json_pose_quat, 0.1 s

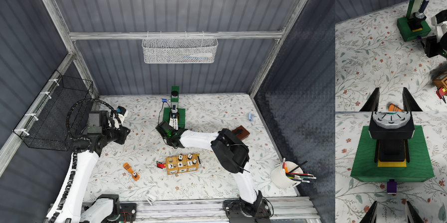R 410 16 62, 76 -7 -64, -10 -99 -2, 39. L 295 248 243, 64 -30 -71, -41 -91 0, 31. Camera -122 54 880, 63 -1 -77, -2 -100 -1
{"right": {"position": [0.410, 0.016, 0.062], "rotation": [0.015, 0.905, -0.051, 0.423], "gripper": 0.039}, "left": {"position": [0.295, 0.248, 0.243], "rotation": [0.082, 0.903, -0.196, 0.374], "gripper": 0.031}}

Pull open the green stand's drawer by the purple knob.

{"right": {"position": [0.409, 0.016, 0.062], "rotation": [0.016, 0.905, -0.050, 0.423]}, "left": {"gripper": 0.032}}
